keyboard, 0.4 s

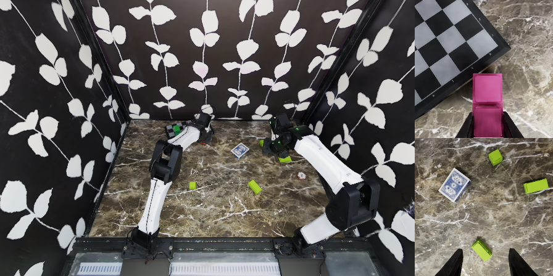R 294 687 492, -1 92 39, 98 9 -19, 51. L -2 829 684, 14 85 51, 96 0 -27, 31. Camera 884, 1 77 64, 100 -2 0

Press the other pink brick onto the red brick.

L> a1 f1 s1 x14
